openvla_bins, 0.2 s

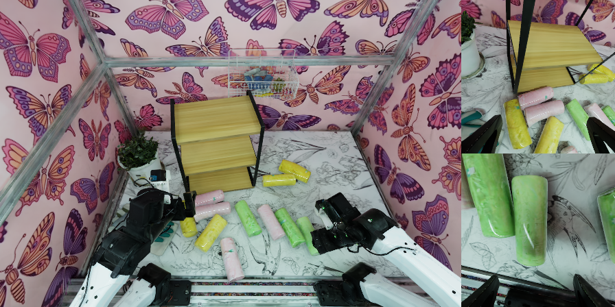R 314 286 752, -4 47 88, 96 -21 16, 79. L -157 126 695, 23 -32 92, 96 -8 -27, 89. Camera 867, -1 -64 -77

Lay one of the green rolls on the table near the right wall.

124 137 140 128 125 127 222 128 128 128 128 128 128 255
